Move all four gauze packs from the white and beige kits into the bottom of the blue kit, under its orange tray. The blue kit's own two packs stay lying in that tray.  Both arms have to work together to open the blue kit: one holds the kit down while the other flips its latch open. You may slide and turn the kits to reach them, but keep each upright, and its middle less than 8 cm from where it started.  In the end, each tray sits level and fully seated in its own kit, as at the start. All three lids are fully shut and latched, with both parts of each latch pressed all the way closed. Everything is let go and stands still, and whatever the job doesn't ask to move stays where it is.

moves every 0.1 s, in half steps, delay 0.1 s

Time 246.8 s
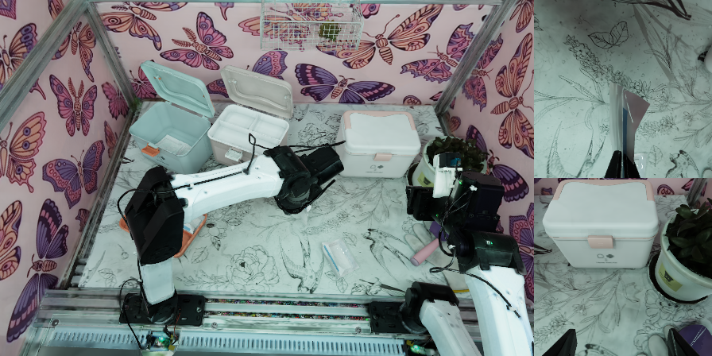C556 R594660347504557582600500495070 L517676353512592537585471545001

L385438524510484492500
L389434523511486489500
L391436523509488490500
L393438521509490490500
L395438521509490490500
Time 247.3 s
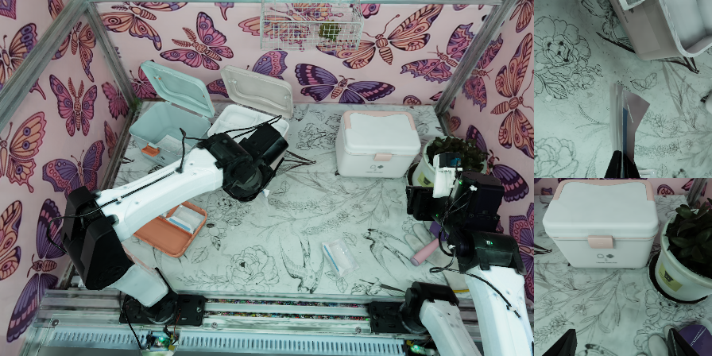C556 R594660347504557582600500495070 L490666357510590542577466555001

L397440521508492490500
L399440521508492490500
L401440523509494490500
L403438523511494489500
L405430533515494487500
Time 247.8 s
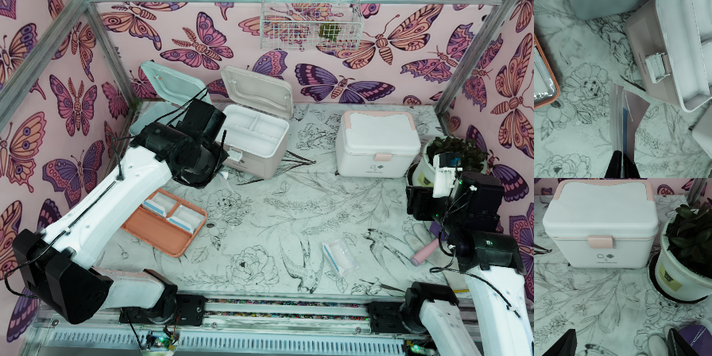C556 R594660347504557582600500495070 L465656361509588547566460563001

L406422541519492485500
L411422558523492487500
L413428570523492489500
L422446590522492491500
L425464608520492491500
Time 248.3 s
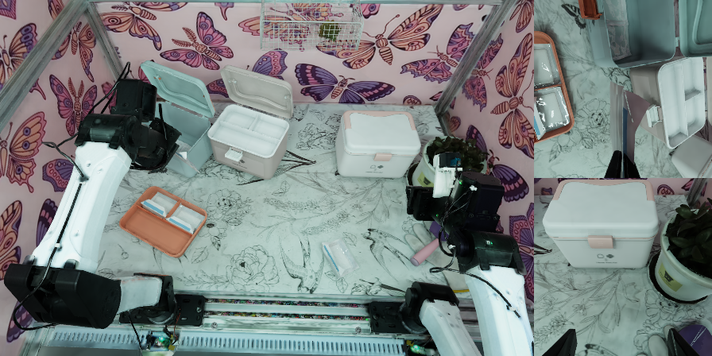C556 R594660347504557582600500495070 L441646369506584554553451569001

L432482623520494493500
L432486631520494493500
L433482637522494495500
L431482640522492495500
L436482627522492497500
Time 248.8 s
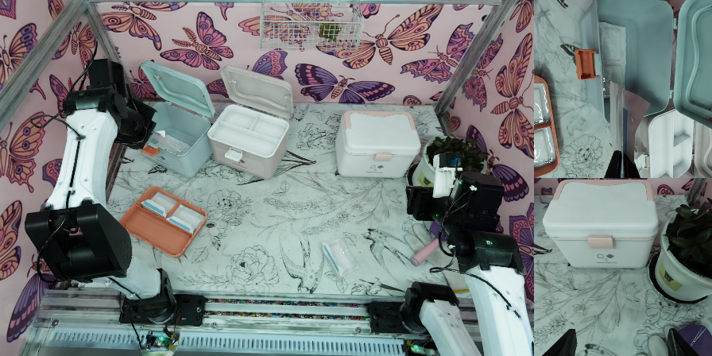C556 R594660347504557582600500495070 L425650387505584554543450575001

L444482617522494497500
L459478594520496499500
L468474578520498499500
L481470557518500501500
L490470543516502501500
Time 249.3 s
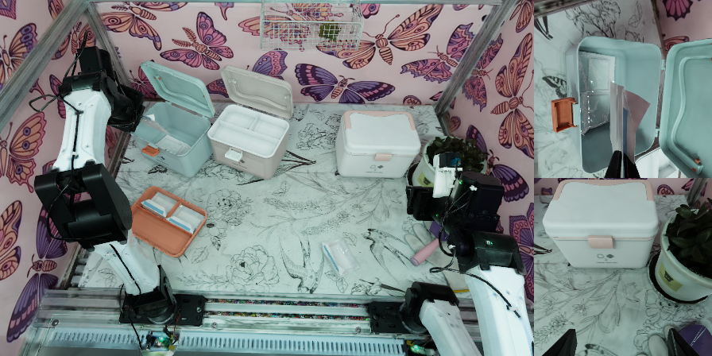C556 R594660347504557582600500495070 L415652402503582556538447576001

L496470536516502501500
L496474532514502501500
L496476532514502501500
L496476532514502501500
L495480528512502501500
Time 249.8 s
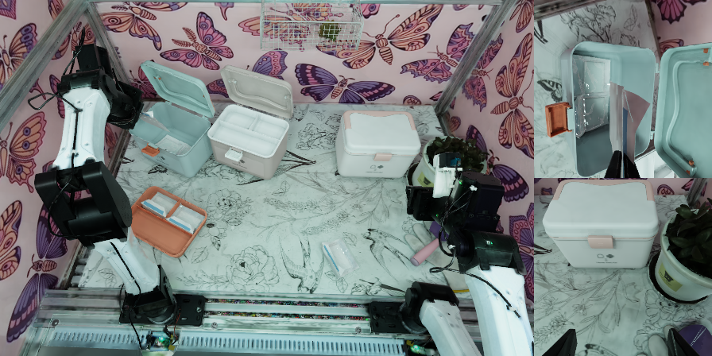C556 R594660347504557582600500495070 L415651404504581558538445574001

L497486518508500502500
L498492510
L500498504
hold
hold
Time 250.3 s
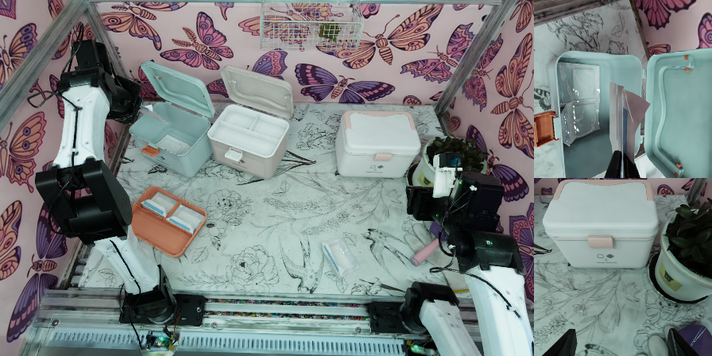C556 R594660347504557582600500495070 L414648407503578562539442571001

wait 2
L494526540504498500500
L486548583510498502500
L493576606510498502500
L503586606510498502500
L520580587510498502500
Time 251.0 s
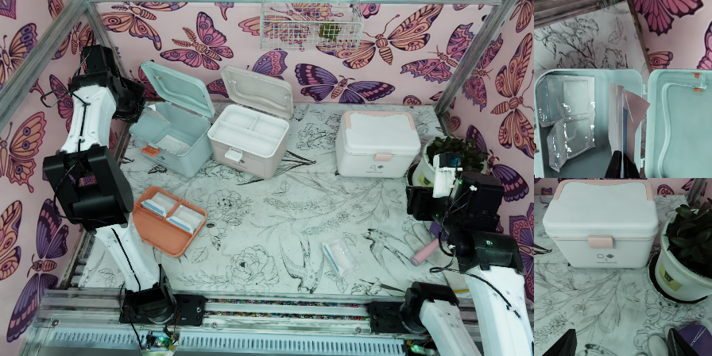C556 R594660347504557582600500495070 L412659418503578563539441571001

L532574573512500501500
L526588547506500500500
L519606527500498500500
L506618492486496503500
L500618464474496505500
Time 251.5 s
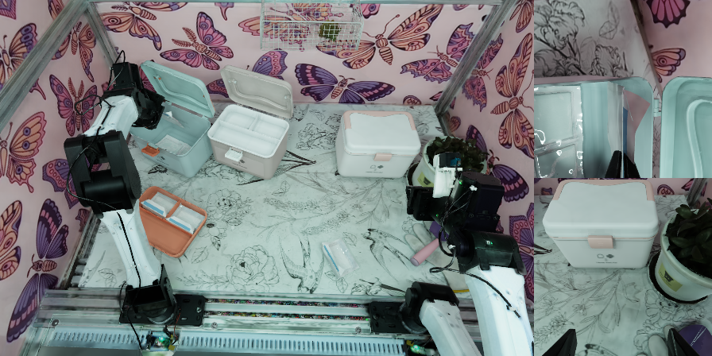C556 R594660347504557582600500495070 L417677428504577564540440569001

L492586452465496512500
L486560451461498518500
L488532467463500522500
L491514482469502522500
L497514484477502515500
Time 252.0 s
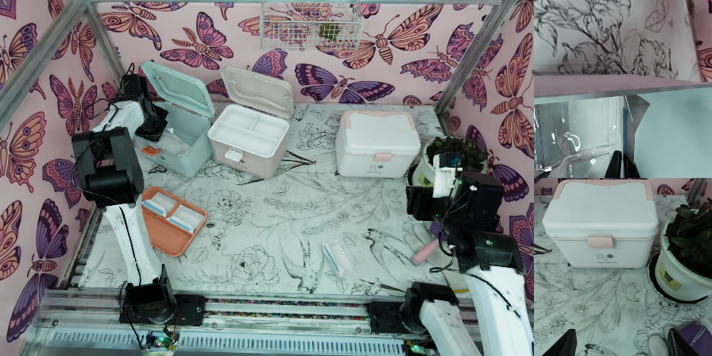C556 R594660347504557582600500495070 L415688424497586551542455579001

L499516476480502509500
L499520472484500505500
L499516478486500505500
L501514482490500504500
L501512484490502502500
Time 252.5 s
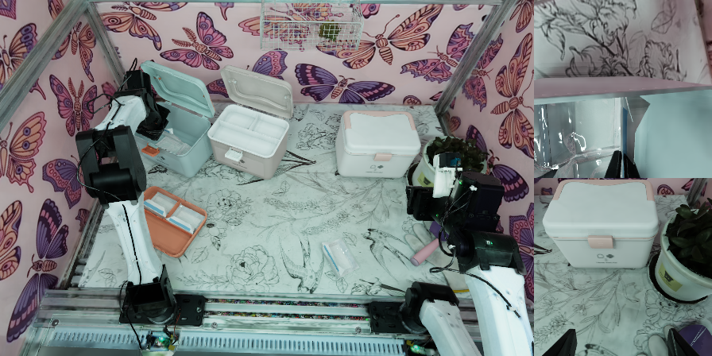C556 R594660347504557582600500495070 L414689423494589546544461581001

L503510488492502502500
L504510490494502500500
L502504496
hold
hold
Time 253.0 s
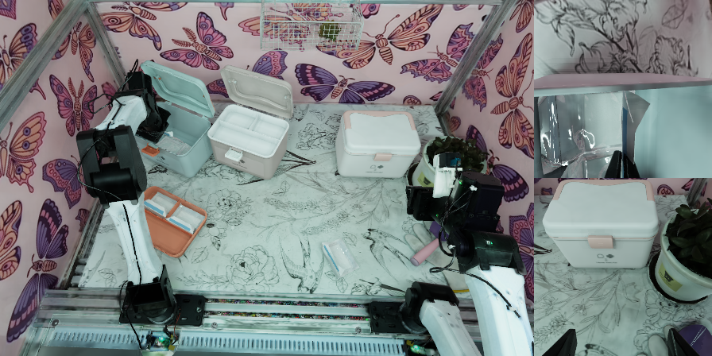C556 R594660347504557582600500495070 L414690421493590543545465582001

hold
hold
L500500502502500500515
L500500502502500500515
L500500502502500500511
hold
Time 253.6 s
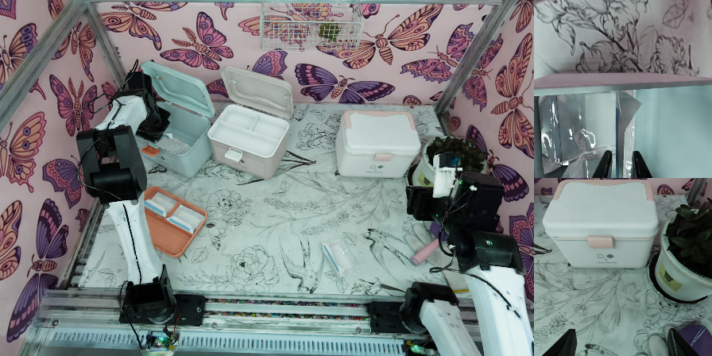C556 R594660347504557582600500495070 L414690421493590542545465582014

hold
hold
L506500502500500498515
L512500501500502494515
L512470493506502490509
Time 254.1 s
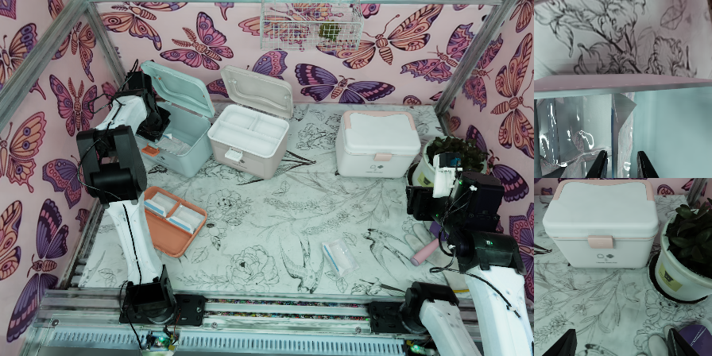C556 R594660347504557582600500495070 L414690422493590543545464582025

L511440487509502486500
L499396484517500485500
L491352480525498489500
L490338466530498493500
L500346456530498497500
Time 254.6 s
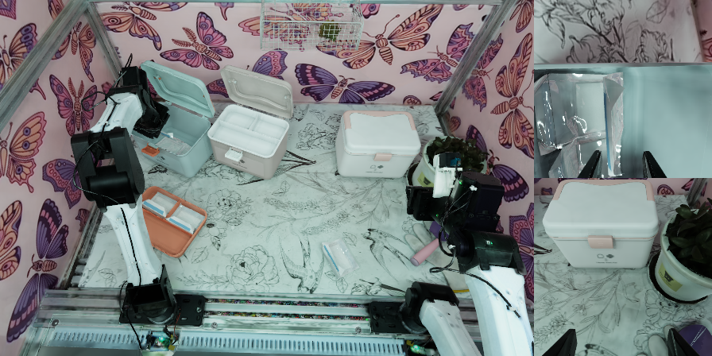C556 R594660347504557582600500495070 L416681421499588548544457579029

L538402424518504499500
L573464394504508498500
L590502381496510498500
L601504387498512500500
L591494395502508502500
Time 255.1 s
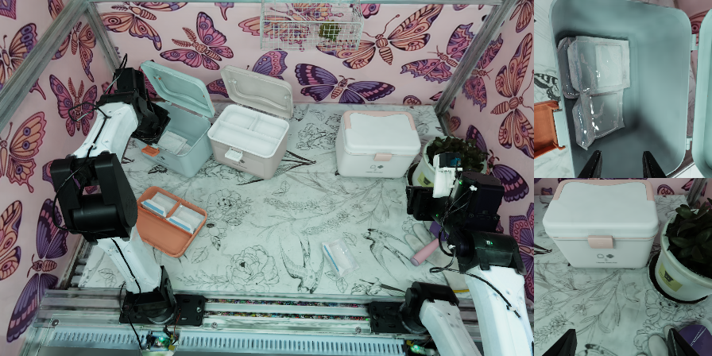C556 R594660347504557582600500495070 L426671403502586552548454574029

L585490400504504504500
L585490404506502504500
L587498406504502504500
L590502410502502502500
L590502414502502502500
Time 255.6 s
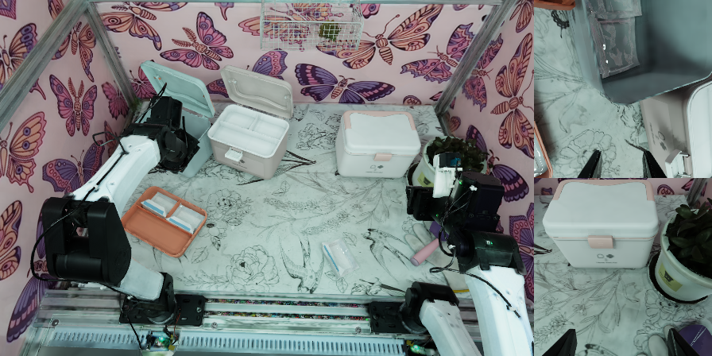C556 R594660347504557582600500495070 L448673382506587549558457569029

L590506414500502502500
L590510412498500502500
L588512410498500504500
L588514410496500504500
L586514410496500504505
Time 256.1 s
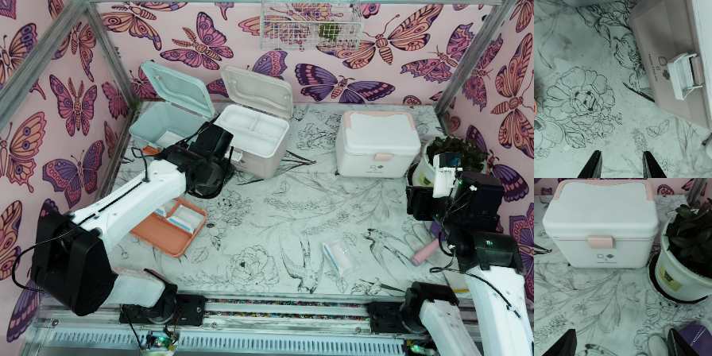C556 R594660347504557582600500495070 L472676365511587548568458561029

L584514412496500504505
L584518412496500504500
L584522414494502506500
L586518418494502506500
L590508423496504504500
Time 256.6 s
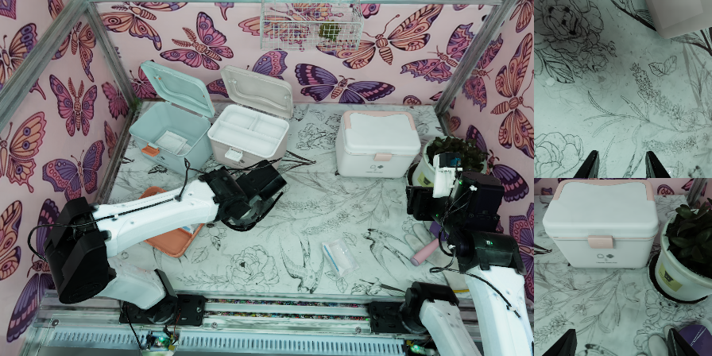C556 R594660347504557582600500495070 L495680345514589543577463552034

L592506423498504506500
L590508421498504506500
L590510421498506508505
L588512424496508508505
L579508434498506508500
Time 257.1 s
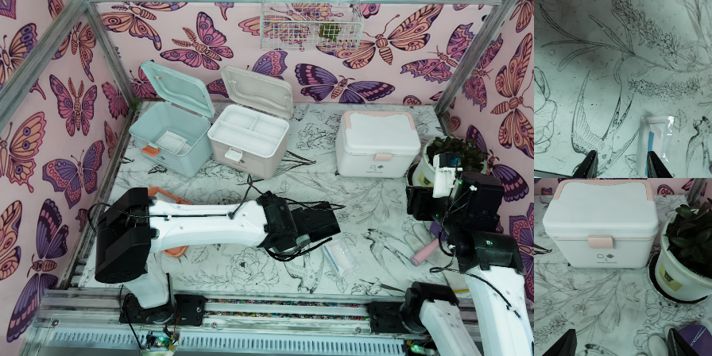C556 R594660347504557582600500495070 L520684327518591538584465543037

L569506443498506506500
L546502460500502506500
L529500473500500506500
L507498488500496506500
L492498498502494506500
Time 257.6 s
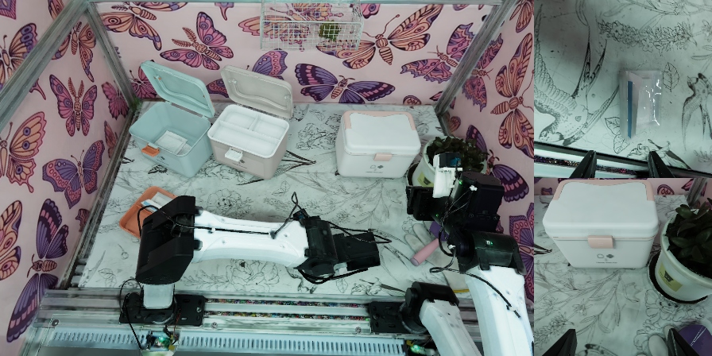C556 R594660347504557582600500495070 L536686316521591535587466536038

L484496503502494508500
L484496505502494506500
L484496505502496506500
L486496505502496506500
L486496505502496506500
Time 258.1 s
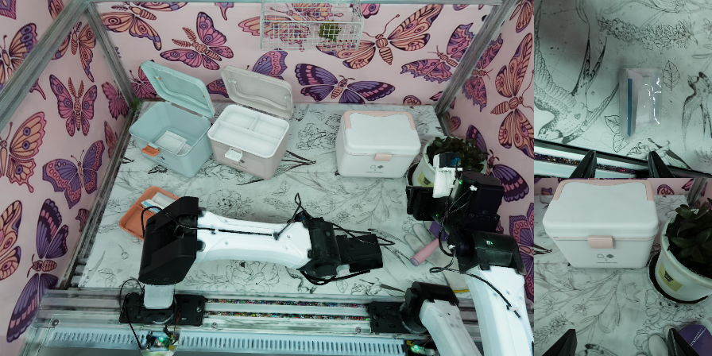C556 R594660347504557582600500495070 L536686316519591536587467537038

L492496502
L494500502
L498502500
hold
hold
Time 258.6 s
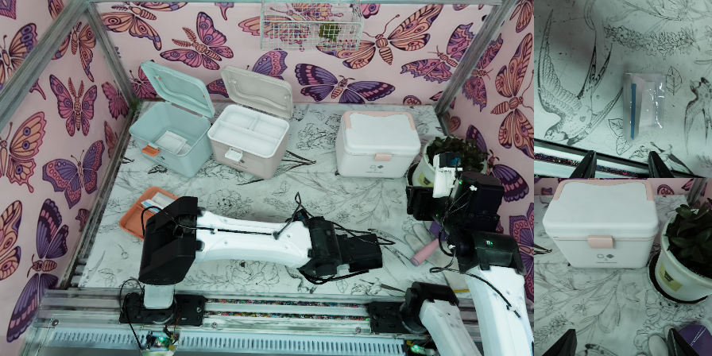C556 R594660347504557582600500495070 L534685316517591537587469538038

hold
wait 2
L520528507496504506500
L539556514491506514500
L545578520491504516500
L537582522489504517500
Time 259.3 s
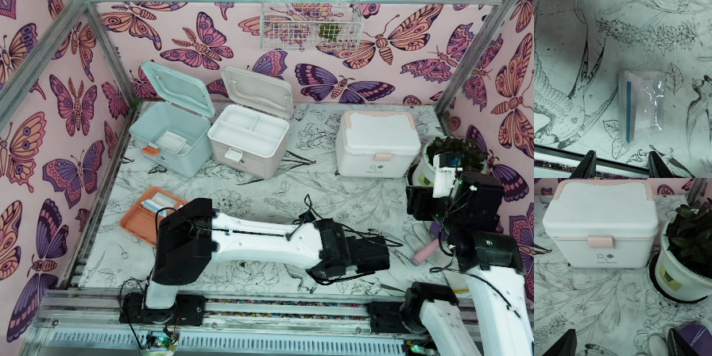C556 R594660347504557582600500495070 L539690317514592536588472538038

L517570523491502512500
L511558521492502508500
L505536514492502504500
L504520506494502502500
L506506504494502498500
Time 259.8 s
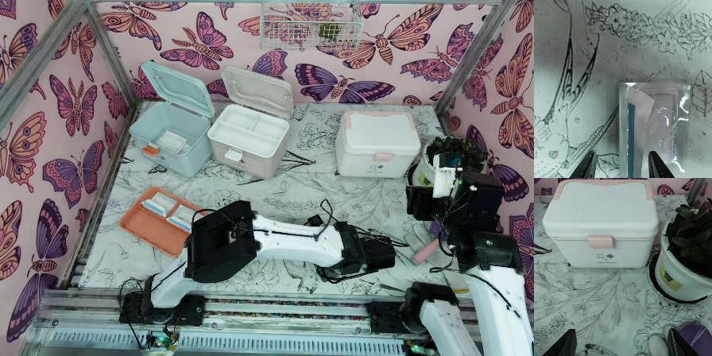C556 R594660347504557582600500495070 L541703320504594533590482539038

L506500502496502496500
L504502502
hold
hold
hold
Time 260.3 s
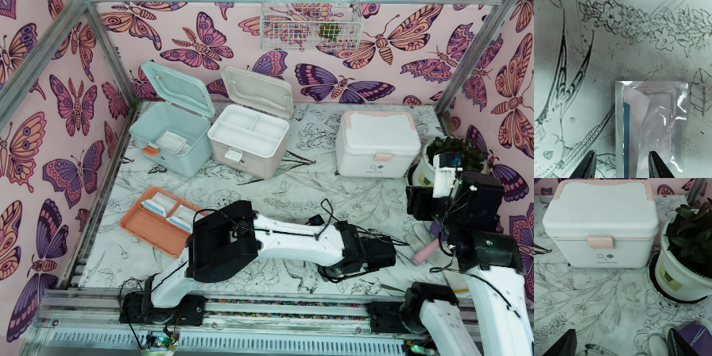C556 R594660347504557582600500495070 L542703320506595532590482539038

hold
hold
L496500498
L496500500
L496500500
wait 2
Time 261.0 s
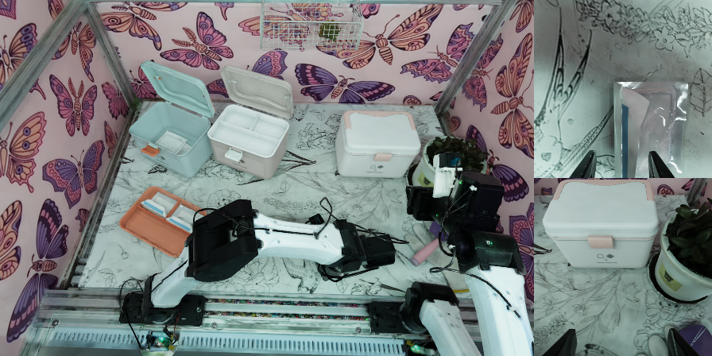C556 R594660347504557582600500495070 L542704321506595531590482539038

hold
hold
hold
L500498500500500500462
L500498500500500500462
L500498500500500500484
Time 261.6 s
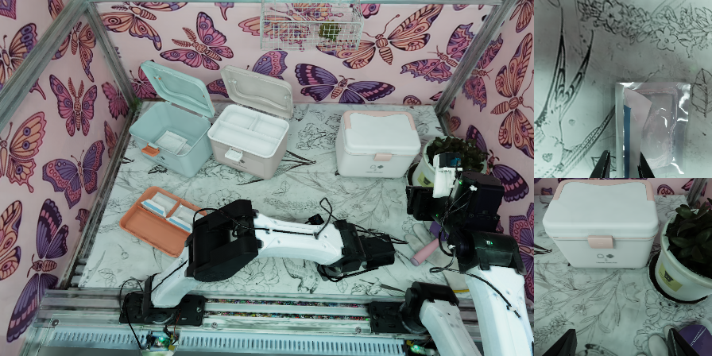C556 R594660347504557582600500495070 L542704321506595531591482539009

hold
hold
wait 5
L490452500502500500500
L482404499504502500500
L488362507507502488500
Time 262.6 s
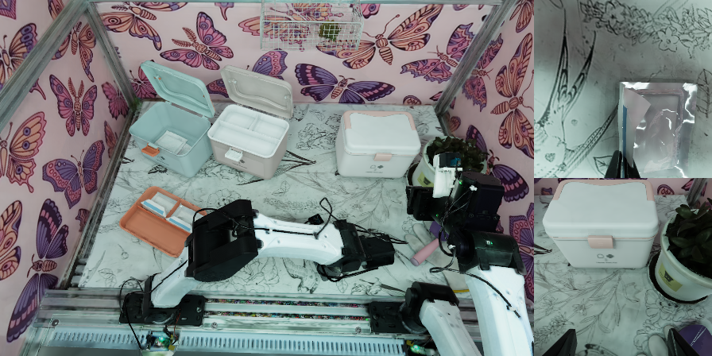C556 R594660347504557582600500495070 L541703320504595531591483539001

L503336514511502475500
L474362535511496477500
L439400555511490483500
L402438575510486494500
L384456580510484498500
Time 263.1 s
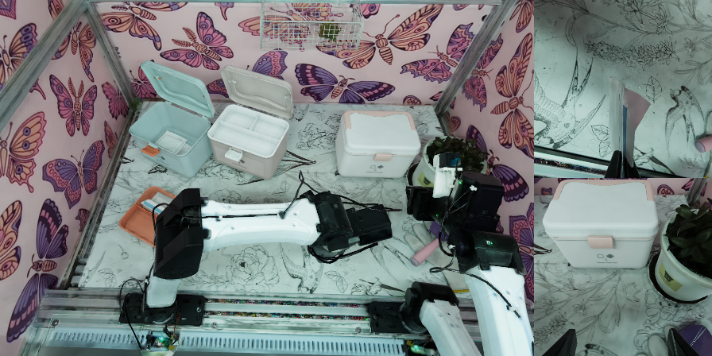C556 R594660347504557582600500495070 L535678325516593534587470540001

L390456579510486494500
L396454577512488491500
L400452579511490489500
L404452577511492487500
L406454577509492488500
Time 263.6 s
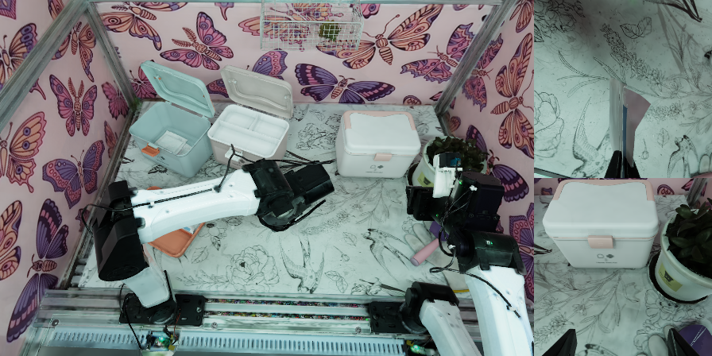C556 R594660347504557582600500495070 L509670341512591540580467550001

L407456573507494488500
L411458572507494488500
L411458572507494488500
L414458574507496486500
L414456574509496486500
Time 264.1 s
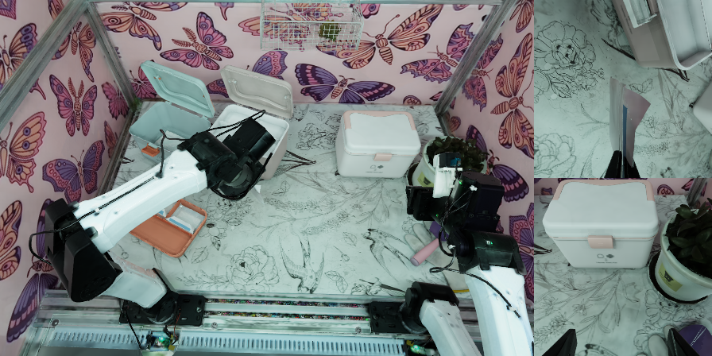C556 R594660347504557582600500495070 L486661357512589545570461559001

L416454578511496485500
L420446582513496483500
L420440590517494483500
L421436596519494483500
L417452598519494483500
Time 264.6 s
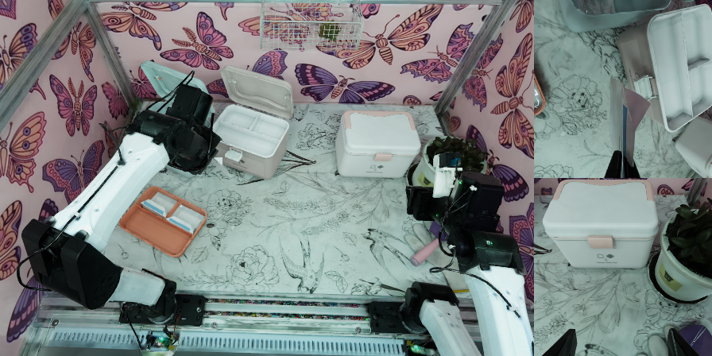C556 R594660347504557582600500495070 L462654372512586549558454567001

L415464602517494485500
L409476603515492487500
L407478605515490487500
L413478598517490489500
L420480590516492491500
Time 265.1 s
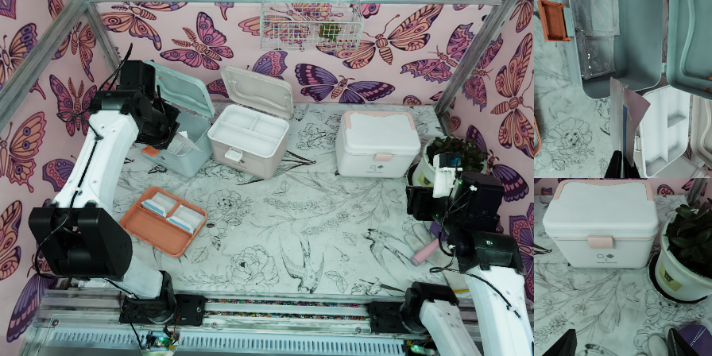C556 R594660347504557582600500495070 L438651387510584553544448573001

L445480573516496493500
L461480562516498495500
L484482545514502497500
L496482536514504497500
L502482534514504499500
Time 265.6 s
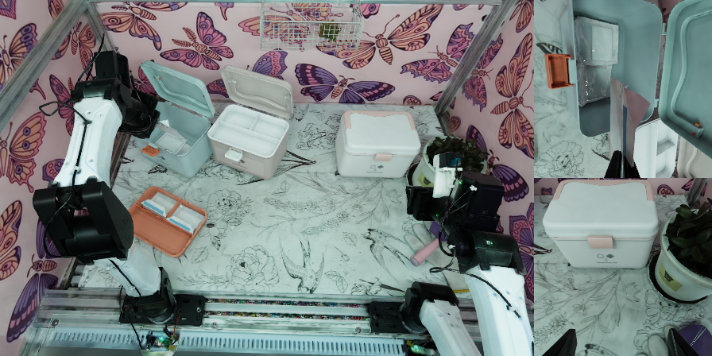C556 R594660347504557582600500495070 L427651395509583555538446575001

L502484532512504499500
L501484530512502499500
L501484530512502499500
L501488526510502500500
L501490518508502500500
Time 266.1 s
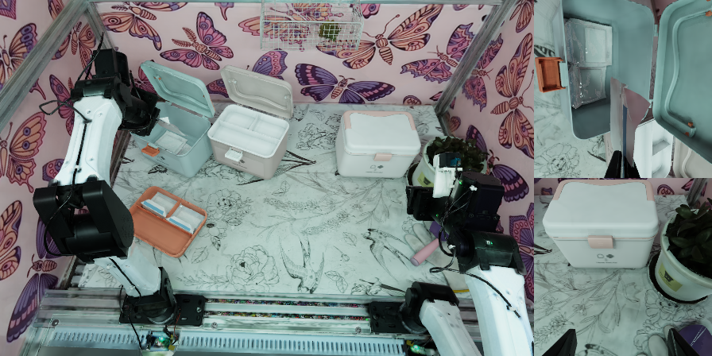C556 R594660347504557582600500495070 L428650397510581558539443573001

L500494510
L500496504
hold
hold
hold
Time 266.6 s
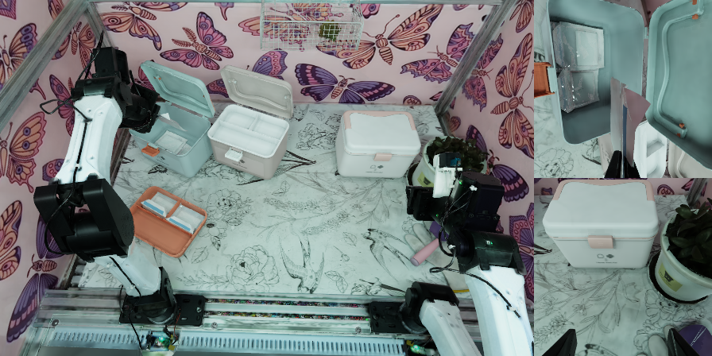C556 R594660347504557582600500495070 L428648399511579560539441571001

hold
L512524535506496502500
L522548575512494501500
L534582590510494502499
L544608590
L538612572502496500499
L529600563504496500500
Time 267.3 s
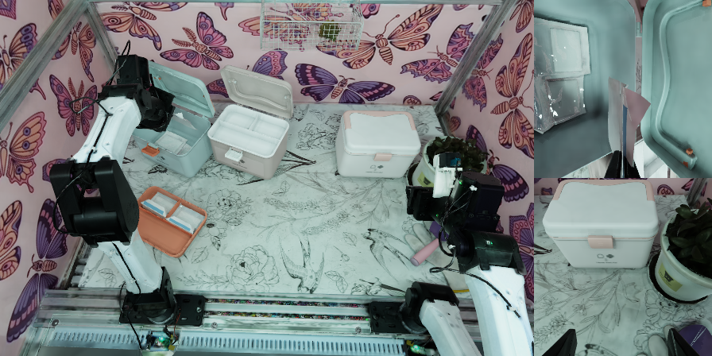C556 R594660347504557582600500495070 L433661412511578562540439569001

L518600541504494500499
L515604525500496500499
L505614488486494503499
L498616460474494507499
L489588448465494514499
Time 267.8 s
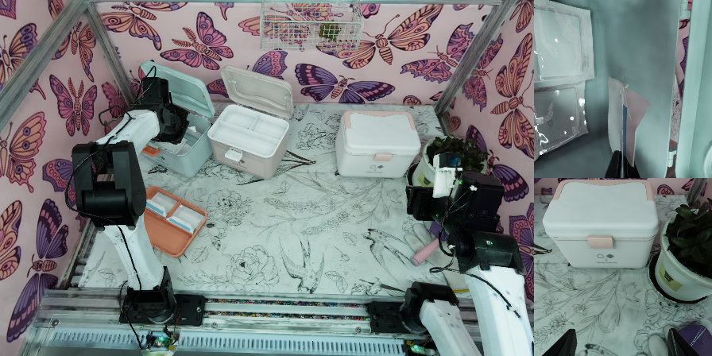C556 R594660347504557582600500495070 L436681416511580560540442571001

L485562447459494520500
L488536465463498522499
L491516482469500522500
L495512482477500515500
L497518476481500511499
